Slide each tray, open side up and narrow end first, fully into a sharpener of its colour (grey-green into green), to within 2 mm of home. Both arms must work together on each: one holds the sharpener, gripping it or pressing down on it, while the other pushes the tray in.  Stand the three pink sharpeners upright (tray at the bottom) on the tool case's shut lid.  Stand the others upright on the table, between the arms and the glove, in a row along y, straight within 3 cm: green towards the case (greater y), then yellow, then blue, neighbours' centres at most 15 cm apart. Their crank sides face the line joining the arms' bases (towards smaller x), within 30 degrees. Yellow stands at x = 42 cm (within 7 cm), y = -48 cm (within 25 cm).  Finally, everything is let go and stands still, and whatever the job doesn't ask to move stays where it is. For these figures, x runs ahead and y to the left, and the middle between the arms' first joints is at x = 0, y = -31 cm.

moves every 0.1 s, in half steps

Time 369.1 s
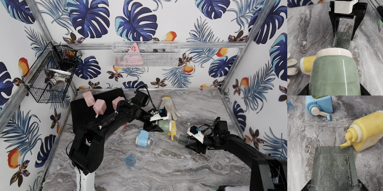C547 R559699343426561529540504592054 L526675356579561490482507402056

R474462509506486498490 L481536477484518507490
R475464511506488498490 L483542471482512509490
R471462513508486498490 L489542475482508507490
R475464515510488498490 L491538482484506505490
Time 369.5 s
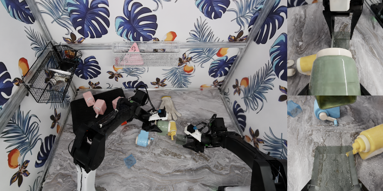C547 R555695342425562524534505594054 L524675354578561485477505403056

R479470515510490498490 L493538486486504505490
R481472515508490498490 L492534490488502505490
R483472517508492500490 L494524494490502504490
R483472519510492500490 L494512496494500502490
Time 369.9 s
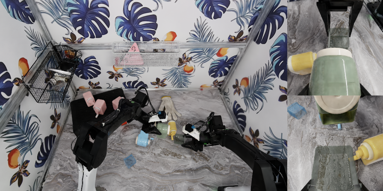C547 R552693342424562521530505595054 L524679353576562481476500403056

R483476517508492500490 L496506498
R485480515508492500490
R491482518508494500490
R493488518508496500490
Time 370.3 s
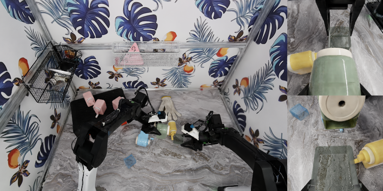C547 R551692342424562519528504596054 L523680353576562480476499403056

R495488518508498500490
R495488520508498500490
R495488520508498500490
R495490518508498500490 L500496500
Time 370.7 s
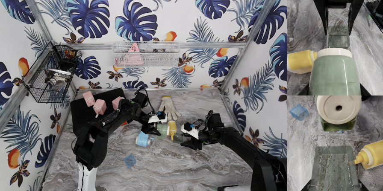C547 R551691343424562519527504596054 L523680353576562480476498403056

R497492514506498500490 L500496500
R498496508 L500496500
R498496506 L500494500
L500494500
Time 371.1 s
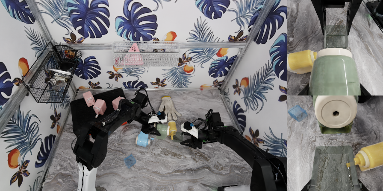C547 R550691344424562520527502596054 L523681353576562480476498403056

L500494500
L500494500
L500494500
R488510509502494502490 L500494500
R477516517502488502490 L500494500
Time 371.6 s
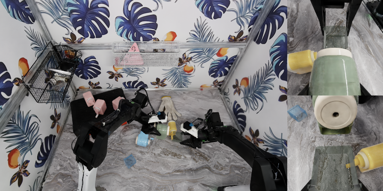C547 R550691344424561520526501597054 L523681353576562480476498403056

R471522521502484504490 L500494500
R477512515504486504490 L500496500
R478502509504490504490 L500494500
R478494505504494506490 L500494500
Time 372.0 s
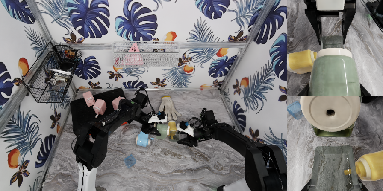C547 R546694348423562515519500598054 L523681353576562480476498403056

R476494503502494506490 L500496500
R480498503
R484494501
R486490501
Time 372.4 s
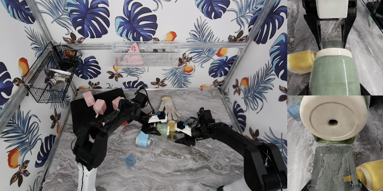C547 R544694348422561514517498599054 L523680353576562480476499403056

R490486500
R492484500
R496488498
R496492496
